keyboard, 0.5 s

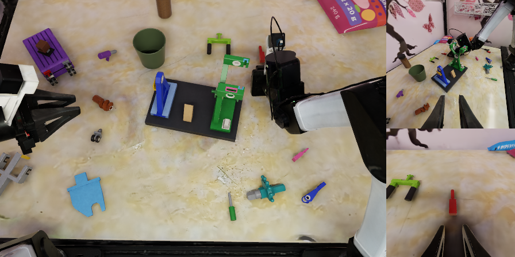R 182 696 478, -5 55 84, 100 1 5, 30. L -216 477 255, 85 29 44, 46 1 -89, 22. Camera 712, -1 91 41, 100 1 0

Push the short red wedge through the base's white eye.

R> f7 w12 x1
